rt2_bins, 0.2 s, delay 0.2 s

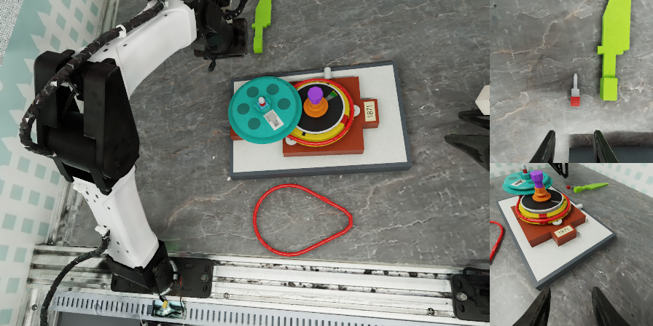R 257 -213 111, 47 76 -46, 85 -52 1, 41. L 465 196 69, 38 2 -92, 2 -100 -2, 33. Camera -1 3 712, 31 21 -93, 7 -98 -20

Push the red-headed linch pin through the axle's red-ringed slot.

0 128 128 128 128 128 128 141 132 128 118 128 128 127 165
